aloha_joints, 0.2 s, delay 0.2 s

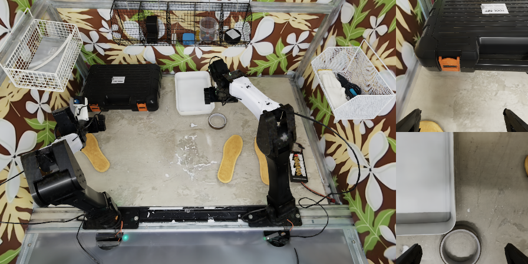R joints 24 124 111 -52 10 18, 484 -116 116, 43 1 -90, 6 -100 2, 88. L joints 25 88 41 11 19 13, 391 431 103, 83 3 -56, 4 -100 0, 90. Camera -147 8 871, 52 -3 -85, -2 -100 2
[0.442, 1.533, 0.711, 0.192, 0.331, 0.224, 1.00, 0.419, 2.166, 1.933, -0.910, 0.173, 0.313, 0.98]

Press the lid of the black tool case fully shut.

[0.442, 1.533, 0.711, 0.192, 0.331, 0.224, 1.00, 0.427, 2.056, 1.833, -0.904, 0.176, 0.322, 1.00]
